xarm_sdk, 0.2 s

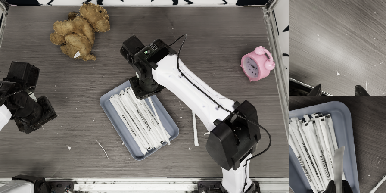R 311 -39 121, 1 3 -100, 38 -92 -3, 7. L 216 282 121, -2 0 -100, 55 -84 -1, 40. Camera 52 -29 843, 32 0 -95, 0 -100 0
right.set_servo_cartesian([311.0, -39.2, 121.1, -178.4, -1.1, 22.3])
right.set_gripper_position(71)
left.set_servo_cartesian([215.8, 282.2, 121.5, -179.4, 0.9, 33.1])
left.set_gripper_position(405)

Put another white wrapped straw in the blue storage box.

right.set_servo_cartesian([307.2, -14.4, 98.8, -179.6, 1.2, 27.0])
right.set_gripper_position(56)
left.set_servo_cartesian([215.8, 282.0, 121.4, -179.3, 0.9, 33.1])
left.set_gripper_position(407)
